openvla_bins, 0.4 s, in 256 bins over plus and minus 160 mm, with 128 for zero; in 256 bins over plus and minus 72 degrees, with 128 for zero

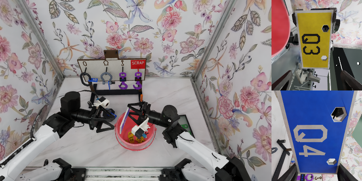R -26 93 665, -95 -27 13, 9 -68 -73, 66. L -105 138 607, 98 22 -2, 13 -65 -75, 88. Camera 880, 1 -64 -77

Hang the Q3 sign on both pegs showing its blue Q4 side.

132 93 145 127 140 141 68 128 128 129 128 128 128 240
